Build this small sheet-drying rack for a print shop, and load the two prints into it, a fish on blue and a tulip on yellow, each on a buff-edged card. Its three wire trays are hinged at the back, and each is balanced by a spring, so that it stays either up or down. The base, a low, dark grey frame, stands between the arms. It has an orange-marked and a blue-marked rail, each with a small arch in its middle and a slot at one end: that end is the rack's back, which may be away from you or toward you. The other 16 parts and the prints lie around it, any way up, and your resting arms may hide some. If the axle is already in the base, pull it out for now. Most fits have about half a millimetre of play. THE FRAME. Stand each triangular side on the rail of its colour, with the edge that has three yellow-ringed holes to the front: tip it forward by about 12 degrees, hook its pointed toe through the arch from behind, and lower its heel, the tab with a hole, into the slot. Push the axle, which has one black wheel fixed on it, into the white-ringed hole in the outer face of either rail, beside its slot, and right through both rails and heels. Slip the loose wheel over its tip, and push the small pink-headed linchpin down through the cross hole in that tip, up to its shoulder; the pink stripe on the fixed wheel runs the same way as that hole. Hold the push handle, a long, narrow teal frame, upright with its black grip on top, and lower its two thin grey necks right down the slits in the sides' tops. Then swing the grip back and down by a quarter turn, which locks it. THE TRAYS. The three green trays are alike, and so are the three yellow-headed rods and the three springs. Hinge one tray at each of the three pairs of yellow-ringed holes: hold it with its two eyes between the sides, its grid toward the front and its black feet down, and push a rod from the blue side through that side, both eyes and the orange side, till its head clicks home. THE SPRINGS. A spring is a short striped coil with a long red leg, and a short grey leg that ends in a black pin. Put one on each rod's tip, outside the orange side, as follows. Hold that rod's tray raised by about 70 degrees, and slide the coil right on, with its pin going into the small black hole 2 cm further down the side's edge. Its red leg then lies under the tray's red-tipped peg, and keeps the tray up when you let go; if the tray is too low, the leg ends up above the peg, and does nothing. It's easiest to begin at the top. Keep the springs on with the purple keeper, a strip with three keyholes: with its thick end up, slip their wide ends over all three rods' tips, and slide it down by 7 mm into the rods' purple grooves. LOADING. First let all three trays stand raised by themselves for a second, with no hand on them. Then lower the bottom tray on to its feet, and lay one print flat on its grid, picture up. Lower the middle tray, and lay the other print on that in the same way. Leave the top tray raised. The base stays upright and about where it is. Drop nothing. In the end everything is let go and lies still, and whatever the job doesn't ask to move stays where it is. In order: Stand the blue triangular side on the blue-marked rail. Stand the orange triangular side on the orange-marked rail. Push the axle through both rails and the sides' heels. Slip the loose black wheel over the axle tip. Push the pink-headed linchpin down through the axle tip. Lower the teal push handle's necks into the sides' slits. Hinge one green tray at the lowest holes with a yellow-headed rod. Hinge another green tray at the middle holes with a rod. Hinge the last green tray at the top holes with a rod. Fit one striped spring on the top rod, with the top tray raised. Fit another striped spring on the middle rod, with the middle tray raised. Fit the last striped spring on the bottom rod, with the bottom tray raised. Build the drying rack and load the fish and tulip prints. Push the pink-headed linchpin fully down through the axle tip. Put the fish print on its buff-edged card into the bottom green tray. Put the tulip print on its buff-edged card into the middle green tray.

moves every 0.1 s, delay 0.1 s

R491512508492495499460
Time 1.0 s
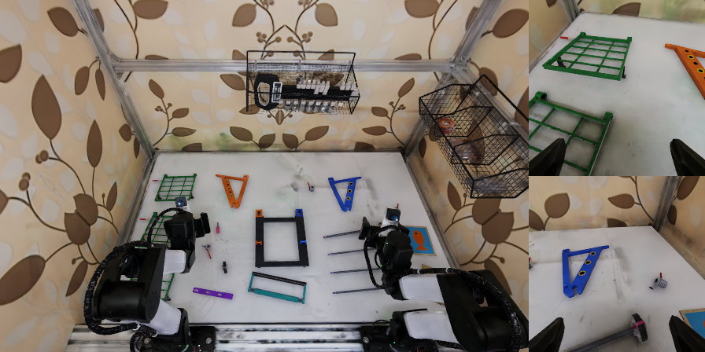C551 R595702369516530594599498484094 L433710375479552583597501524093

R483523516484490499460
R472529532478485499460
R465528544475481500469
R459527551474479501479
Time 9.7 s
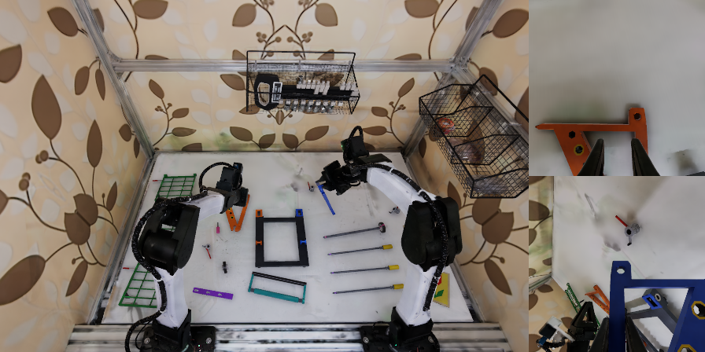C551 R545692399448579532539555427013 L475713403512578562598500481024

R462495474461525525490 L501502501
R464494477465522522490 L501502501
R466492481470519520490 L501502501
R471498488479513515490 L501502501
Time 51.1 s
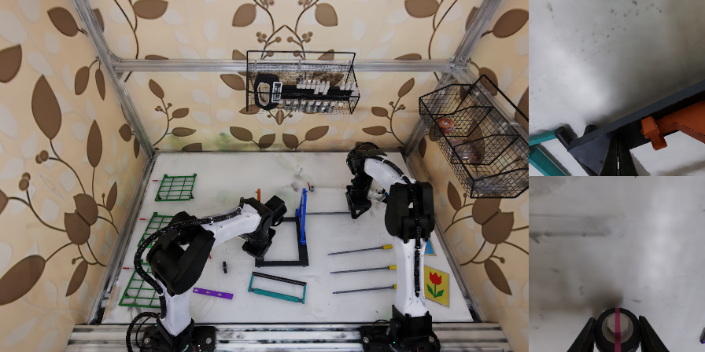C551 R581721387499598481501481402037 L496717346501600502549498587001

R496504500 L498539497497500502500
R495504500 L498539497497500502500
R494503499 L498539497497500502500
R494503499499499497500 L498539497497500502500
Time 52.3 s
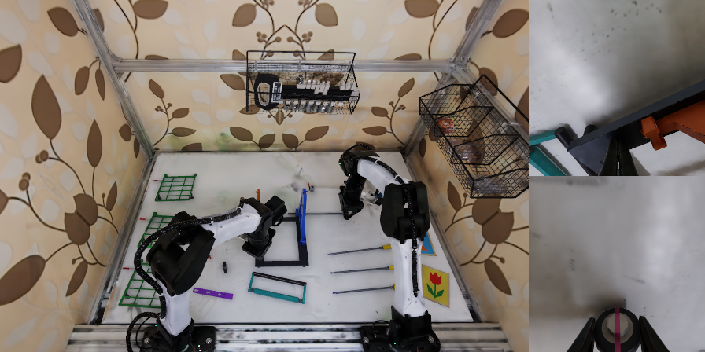C551 R574722386496598481500481402038 L496717346501600502549498587001

R495500500499498496500 L498539497497500502500
R495500499499498496500 L498539497497500502500
R495500499499498496500 L498539497497500502500
R496500499499498496500 L498539497497500502500
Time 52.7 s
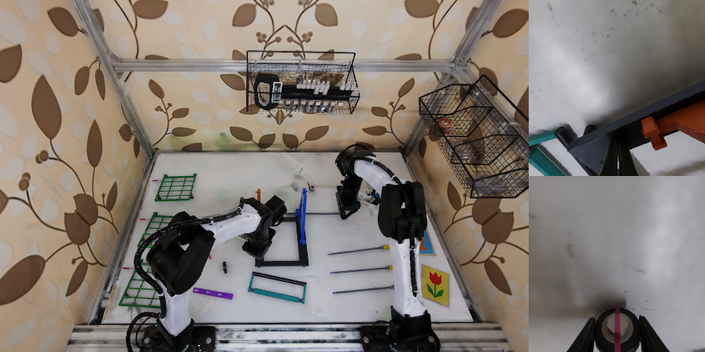C551 R571722386496598481500481402038 L496717346501600502549498587001

R496500499500498496500 L498539497497500502500
R495500499500498496500 L498539497497500502500
R496500499500497496500 L498539497497500502500
R498500500499497496500 L498539497497500502500
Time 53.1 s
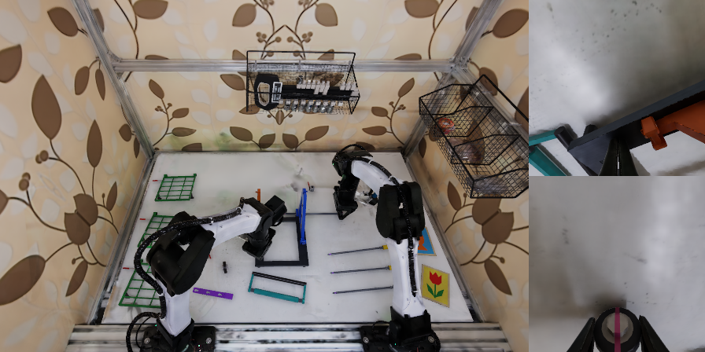C551 R569722386496598481499481402038 L496717346501600502549498587001

R501500500499497496500 L498539497497500502500
R503500500499497496500 L498539497497500502500
R504500499500497496500 L498539497497500502500
R504500500500497496500 L498539497497500502500
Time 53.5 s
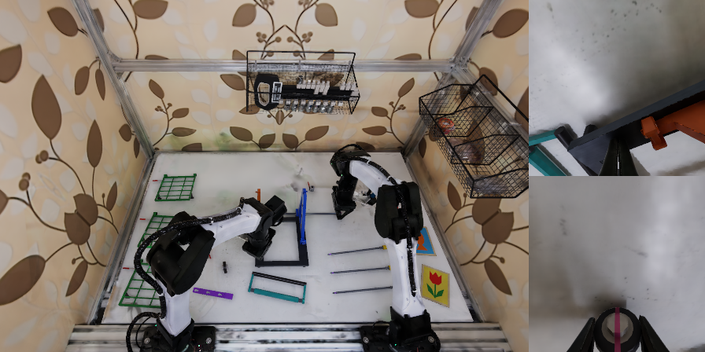C551 R568722386496598481499481402038 L496717346501600502549498587001

R504500499500497496500 L498539497497500502500
R504500499500497497500 L498539497497500502500
R504500499499498497500 L498539497497500502500
R504500499499498498500 L498539497497500502500
R504500498 L498539497497500502500
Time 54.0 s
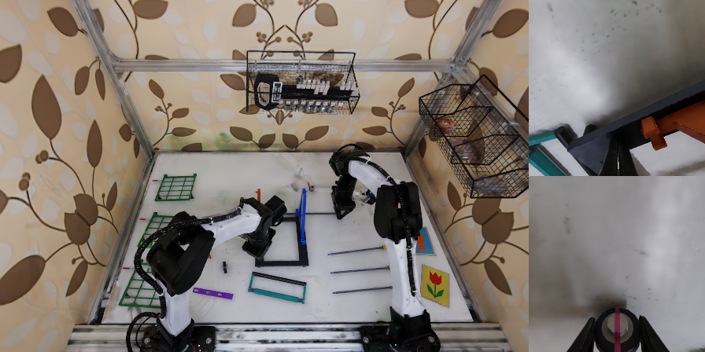C551 R568722387498598482501482402038 L496717346501600502549498587001

R504500498 L498539497497500502500
R503500498 L498539497497500502500
R503500498 L498539497497500502500
R503500498 L498539497497500502500
R503500497 L498539497497500502500
R502500498 L498539497497500502500
R501500497 L498539497497500502500
R501500497 L498539497497500502500
R501500497 L498539497497500502500
R501500497 L498539497497500502500
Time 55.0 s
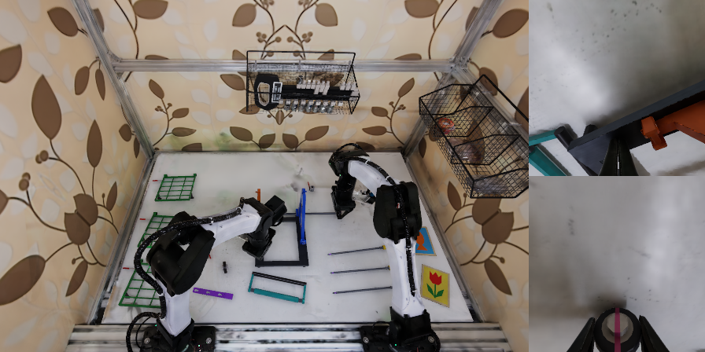C551 R568722387499598482501482402038 L496717346501600502549498587001

R501500497 L498538497497500502500
R501501497 L498538497497500502500
R501500498 L498538497497500502500
R500500498 L498539497497500502500
R500500498 L498538497497500502500
R498500496 L498539497497500502500
R496500494 L498538497497500502500
R495500494 L498539497497500502500
R493500494 L498538497497500502500
R490500494 L498538497497500502500
R488500494 L498538497497500502500
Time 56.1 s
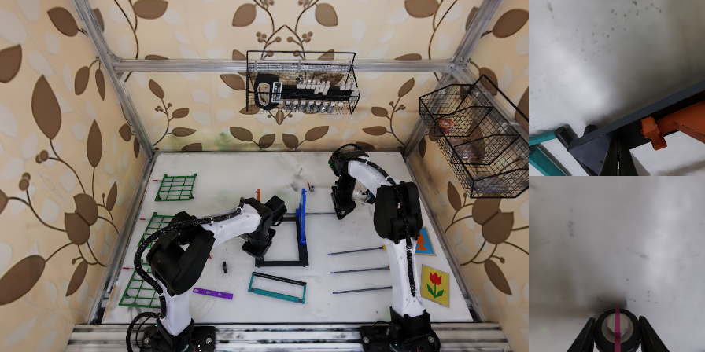C551 R568722387501598482502482402038 L496717346501600502549498587001

R486500495 L498538497497500502500
R483500495498502502500 L498539497497500502500
R481500495498502503500 L498538497497500502500
R480500496498502503500 L498538497497500502500
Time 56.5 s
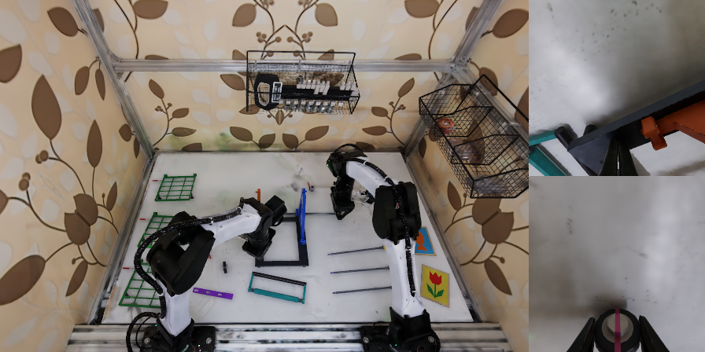C551 R567722386503598482501482402038 L496717346501600502549498587001

R479500497498502504500 L498539497497500502500
R480500497498501504500 L498539497497500502500
R478500498499501505500 L498539497497500502500
R475500498499501505500 L498539497497500502500
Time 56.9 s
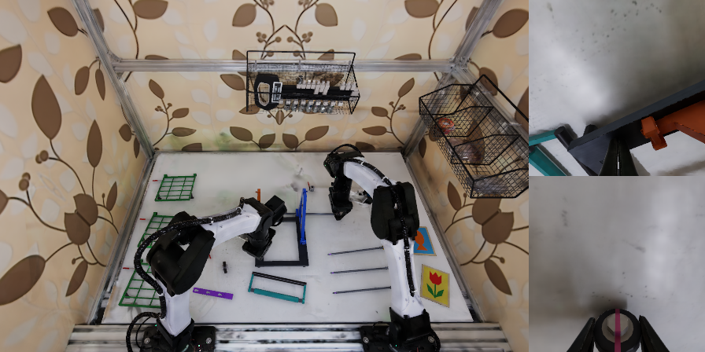C551 R567722386505598482501482402038 L496717346501600502549498587001

R473500498499501506500 L498539497497500502500
R474500498499501507500 L498539497497500502500
R500500500500500500500 L498539497497500502500
L498539497497500502500
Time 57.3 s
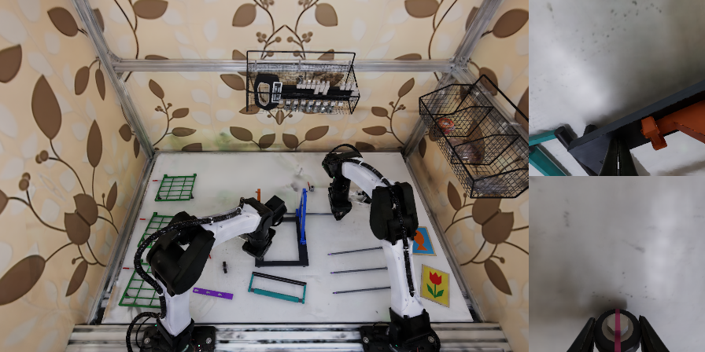C551 R567722386507598483501483402038 L496717346501600502549498587001

R498500500 L498539497497500502500
R498500499 L498539497497500502500
R499500501 L498539497497500502500
R500500502499501501500 L498539497497500502500
R496500502 L498538497497500502500
R492499502 L498539497497500502500
R490499501 L498539497497500502500
R491499502 L498539497497500502500
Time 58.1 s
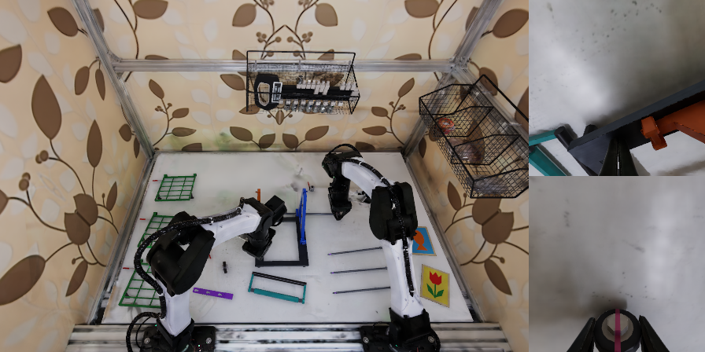C551 R567722386508598482501482402038 L496717346501600502549498587001

R488499502 L498539497497500502500
R485499502 L498539497497500502500
R485499502 L498539497497500502500
R482499501501501503500 L498539497497500502500
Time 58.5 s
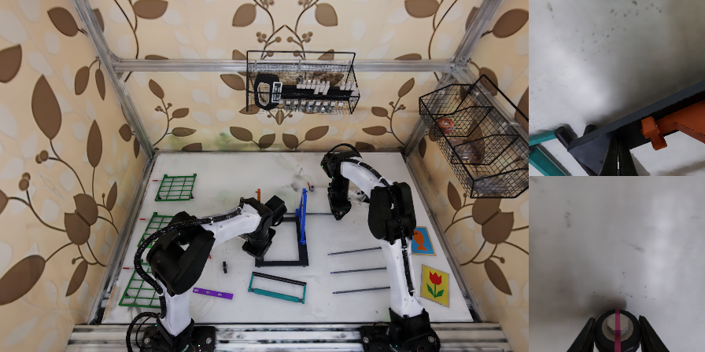C551 R567722386510598482501482402038 L496717346501600502549498587001

R479499501501501504500 L498538497497500502500
R478499502501501504500 L498539497497500502500
R476500502501501505500 L498539497497500502500
R473500502501501506500 L498539497497500502500
